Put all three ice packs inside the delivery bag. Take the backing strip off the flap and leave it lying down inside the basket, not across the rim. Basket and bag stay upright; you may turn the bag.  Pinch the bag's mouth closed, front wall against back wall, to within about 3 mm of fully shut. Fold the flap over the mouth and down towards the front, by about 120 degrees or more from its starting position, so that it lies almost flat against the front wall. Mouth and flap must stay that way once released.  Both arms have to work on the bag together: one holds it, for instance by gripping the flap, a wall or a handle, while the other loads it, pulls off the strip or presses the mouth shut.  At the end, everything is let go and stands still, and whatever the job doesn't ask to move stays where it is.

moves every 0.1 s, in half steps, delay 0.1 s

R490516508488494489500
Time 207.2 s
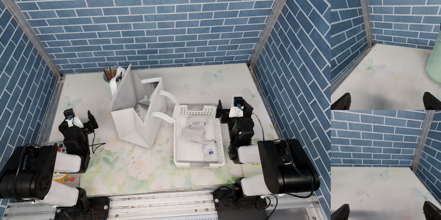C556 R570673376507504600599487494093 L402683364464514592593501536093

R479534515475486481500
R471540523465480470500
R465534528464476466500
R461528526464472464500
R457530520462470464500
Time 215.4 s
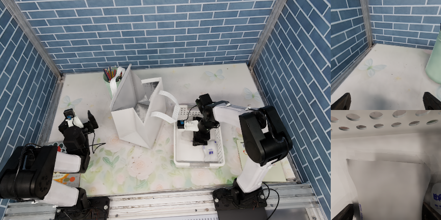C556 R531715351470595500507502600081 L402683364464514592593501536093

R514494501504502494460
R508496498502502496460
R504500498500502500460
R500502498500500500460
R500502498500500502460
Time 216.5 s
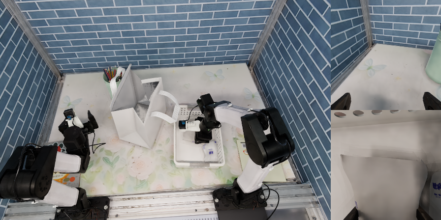C556 R534714351474597501508501600060 L402683364464514592593501536093

R496500502
R496500502
hold
hold
hold
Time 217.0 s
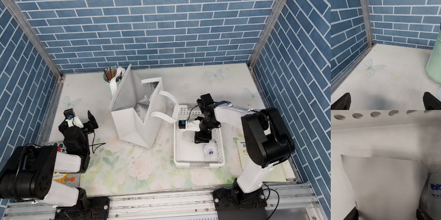C556 R533714351473596502508500600060 L402683364464514592593501536093

hold
hold
R511476482492498498490
R520452465486496495490
R526416463486498495490
R527386473490502500490
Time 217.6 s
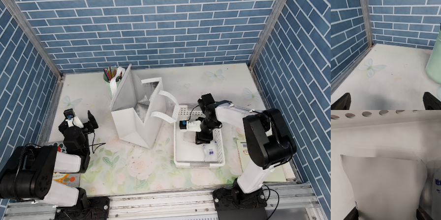C556 R535711349473596499508503600060 L402683364464514592593501536093

R517370483496508504490
R507368486496512508490
R489366485495522514490
R476364489495530520490
R471362489493538524490
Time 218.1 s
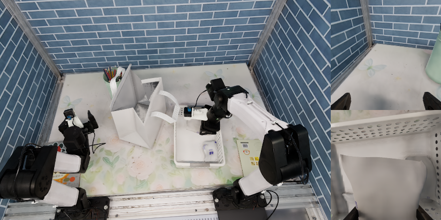C556 R535686350468595505514500599060 L402683364464514592593501536093

R467358488493542528490
R463366482489546529490
R463374476485546529490
R463398472477546527490
R465416470471546523490
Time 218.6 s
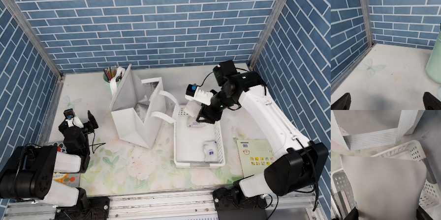C556 R530659350455588514539505592060 L402683364464514592593501536093

R467436474467546520490
R469446475465546516490
R471454481463546514490
R471462487461548512490
R470474497461548512490
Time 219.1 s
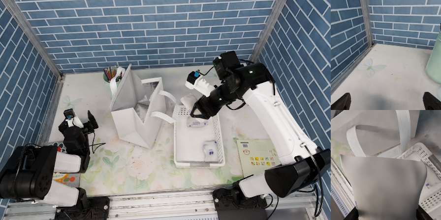C556 R525647346448585514560524577060 L402683364464514592593501536093

R468482500461548510490
R466484508464548508490
R461482514466548508490
R461484518468548508490
R461488520468550508490
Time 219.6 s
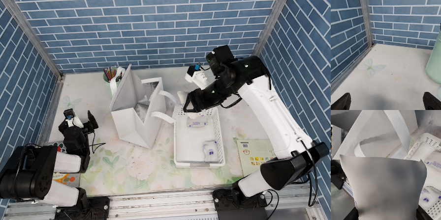C556 R519643346447584510576542550060 L402683364464514592593501536093

R461488524470550509490
R457486530472550509490
R454486536474552509490
R450484542476554509490
R448484550479554511490
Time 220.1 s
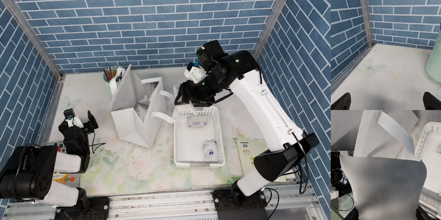C556 R512641349445583509583553518060 L402683364464514592593501536093

R443482557483556511490
R441478563487556515490
R437474569489556516490
R433472573491556520490
R426468579493558522490
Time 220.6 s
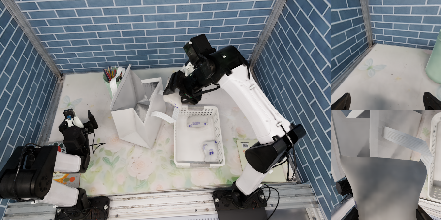C556 R503638355442580515579559485060 L402683364464514592593501536093

R422470578493556524490
R422468578497552524490
R437474569501542520490
R443486557503532514490
R448492548504524510490
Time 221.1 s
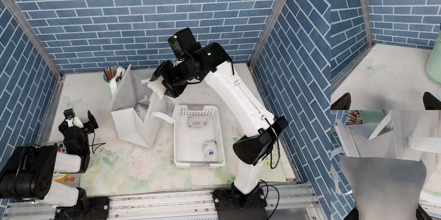C556 R491634364439575524564565460060 L402683364464514592593501536093

R448496542506516506490
R452498540508512504490
R460498536508512504490
R466496534510510504490
R468494533510510504490
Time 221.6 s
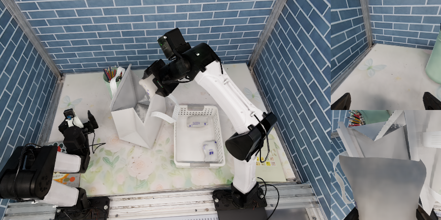C556 R484636367438574525560565454060 L402683364464514592593501536093

R466494532510508504490
R464494532510508504490
R467496530510506502490
R475496529512506503490
R481494527512506501490
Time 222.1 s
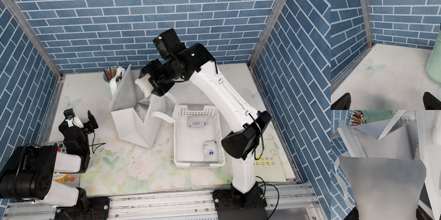C556 R480636368437574526558566452060 L402683364464514592593501536093

R485494525512506501490
R487496525512506501490
R485494525510506500490
R485494525510504500490
R487496521510504500490
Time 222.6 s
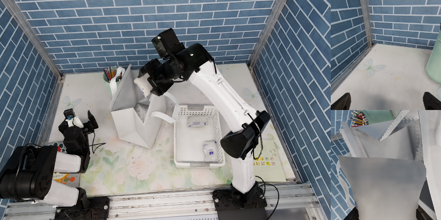C556 R479636369438573527557567452059 L402683364464514592593501536093

R493500514506502500490
R498500508
R500502504
R500504500
hold
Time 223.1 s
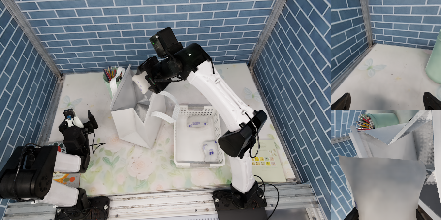C556 R478635371438572531556569454059 L402683364464514592593501536093

hold
hold
R500504500
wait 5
R486512501513496489490
R470524505525492477490
R456548502528488467490
R454560502526486463490
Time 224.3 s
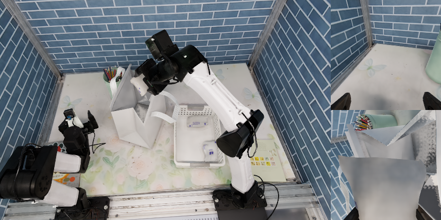C556 R475639370442574532562567458059 L402683364464514592593501536093

R472546507521492471490
R484548509513498475490
R490550506507504476490
R494536504505504482490
R486548497497504484490
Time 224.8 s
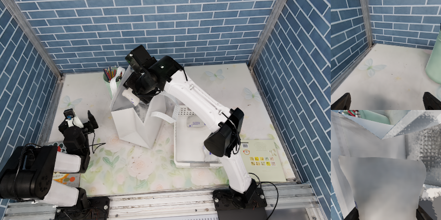C556 R467652370453582534575557466059 L402683364464514592593501536093

R478554489491504488490
R484538489492506492490
R482548489486508495490
R478552493484512499490
R484568493478512497490
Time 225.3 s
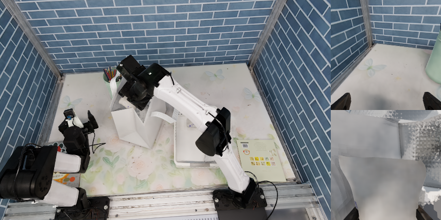C556 R462662369459586530578551462059 L402683364464514592593501536093

R486584491474512497490
R501592486476506491490
R513592483479500487490
R515568487485498487490
R519568489489492483490
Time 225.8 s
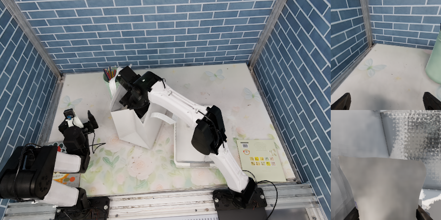C556 R462679367465591520579540453059 L402683364464514592593501536093

R522572491491486478490
R524564491493486480490
R533574490493482474490
R541572488493480470490
R541566488493482470490
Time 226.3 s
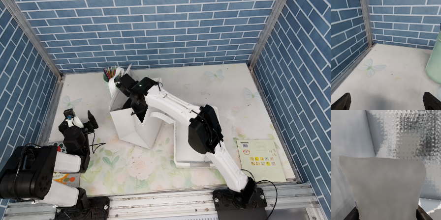C556 R463690366471595515585532458059 L402683364464514592593501536093

R545566488493482470490
R545556486493482472490
R545544486493484474490
R543542488493486474490
R541540488491490476490
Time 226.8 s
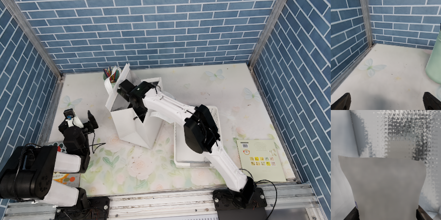C556 R465698365479597512591524467059 L402683364464514592593501536093

R537544488491492478490
R537548488489492477490
R539552488489492477490
R539558488487494475490
R541562488485494475490
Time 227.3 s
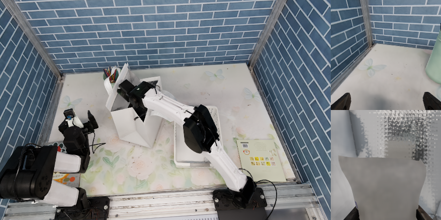C556 R466699366481597512593522472059 L402683364464514592593501536093

R539554488487496477490
R533534488489496481490
R526506491495498488490
R522504495496498490490
R522504495496500490490
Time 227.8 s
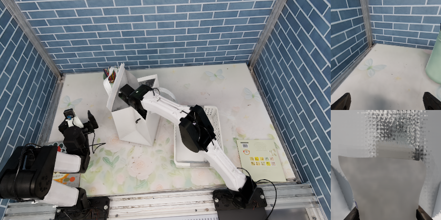C556 R468706365487599507595515473059 L402683364464514592593501536093

R522504495496500490514
R520504495496500492513
R518502497496500492512
R516504497496502494500
R516504497496502494500
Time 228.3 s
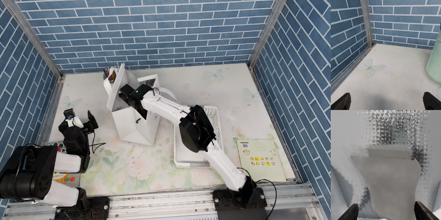C556 R469706365488599506596513474070 L402683364464514592593501536093

R512506497498502494500
R510506494
R510506494
R510506496
R510506496
R510506494
R510506496
R510506494
R510506494
R490480500500496506500
R470452503501492516500
R460426506503500526500
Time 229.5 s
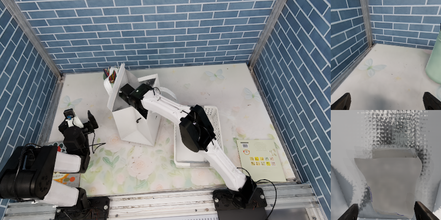C556 R470705365489599506596512474070 L402683364464514592593501536093

R445408515508508536500
R439386517512514545471
R431356519518518553471
R433360519520512551484
R437372517520508547500
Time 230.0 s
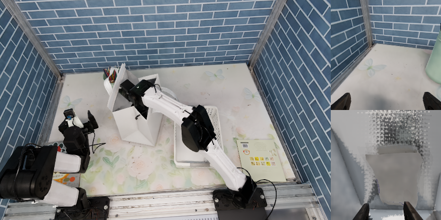C556 R469699365485599507593516468043 L402683364464514592593501536093

R437358521526502547500
R435344525530498549500
R439358521528496547500
R441332515532494552500
R447356510526494545500
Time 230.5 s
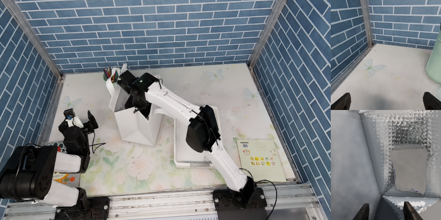C556 R466685368475596516590529466043 L402683364464514592593501536093

R448344506528492547500
R454332506530490551500
R456350506526492547500
R462324506530490553500
R464352504526490545500
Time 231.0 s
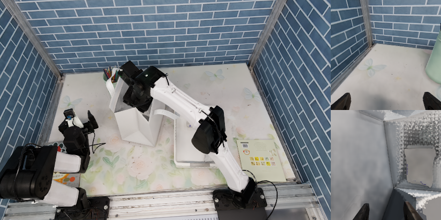C556 R465671369465591524586541470043 L402683364464514592593501536093

R472340507528490549500
R480324507530488553500
R478342507528488549500
R490332510530490549500
R496330508530492547500
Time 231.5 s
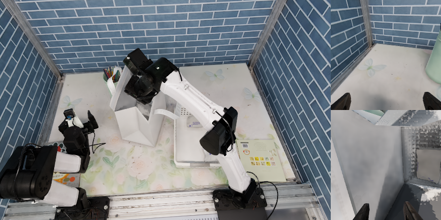C556 R467654370454583531580554473043 L402683364464514592593501536093

R490358506526490541500
R480378501524490537500
R474396497522488533500
R468404493521488531500
R468406495521488531500
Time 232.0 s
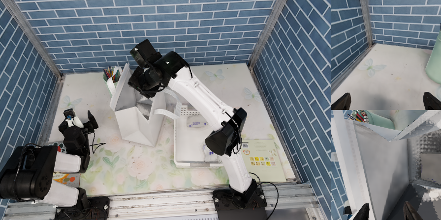C556 R470647372450579535576559474043 L402683364464514592593501536093

R468406495521488531500
R470410497521490529500
R474426501519492525500
R480452507513496519500
R484480509508498510500
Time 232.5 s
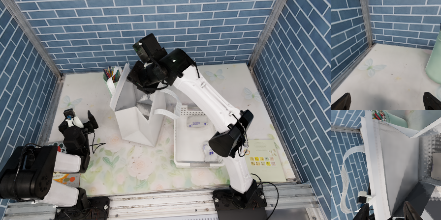C556 R468636371440571538570569481043 L402683364464514592593501536093

R488504509
R492514508
R496516506
R498520502
R498520502
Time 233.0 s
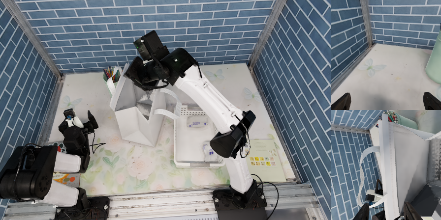C556 R467632372437566540566573484043 L402683364464514592593501536093

R498520502
R500516502
R498514502
R498514500
R498514500
R500508500
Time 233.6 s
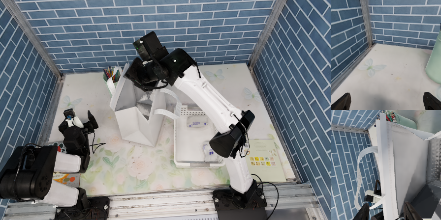C556 R466634372437567539567572483043 L402683364464514592593501536093

R502504498
hold
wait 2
R529508483496498490517
R555512471497496480517
R578512458497494472511
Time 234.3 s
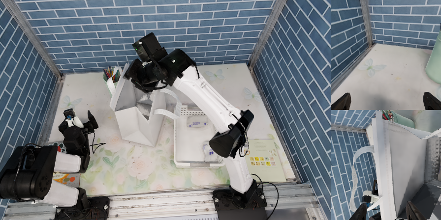C556 R467637371439570537570570482054 L402683364464514592593501536093

R578484458501494478500
R584462454507494482500
R592458454507496482500
R602470451505496480500
R584474464505498484500
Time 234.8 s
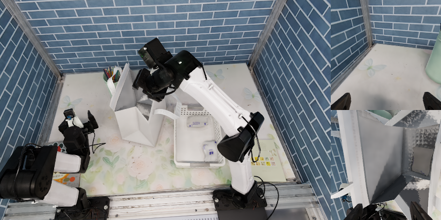C556 R478640362449580530580557484059 L402683364464514592593501536093

R584480462503496484500
R586484460503496482500
R594490452501496480500
R601486447503494478500
R601484445505494480500
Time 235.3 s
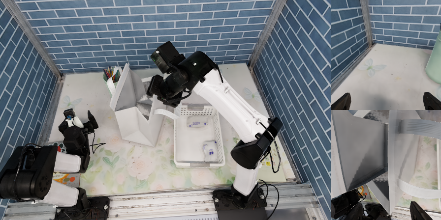C556 R492641354458587526587547485059 L402683364464514592593501536093

R599488447505492480500
R601496449505492480500
R598502453507490480500
R588502458507492482500
R584512460507490484500
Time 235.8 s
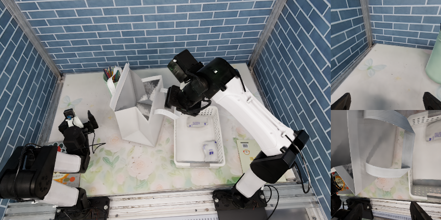C556 R508643344467592524593536491059 L402683364464514592593501536093

R582520464509490484500
R576526468509490484500
R563532477509490486500
R553542486507490488500
R551554490505492488500
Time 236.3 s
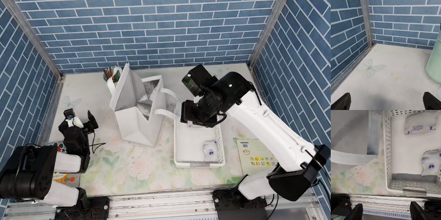C556 R521651336476595520597525497059 L402683364464514592593501536093

R542562496503494486500
R534562500503494488500
R530564503501496488500
R522538507504498494500
R524538505504500494500
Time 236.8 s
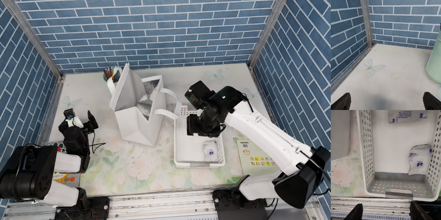C556 R528668333486598512599514500059 L402683364464514592593501536093

R526544503502500492500
R532560498496502490500
R526544501498502492500
R522534501498504492500
R520528499496504492500
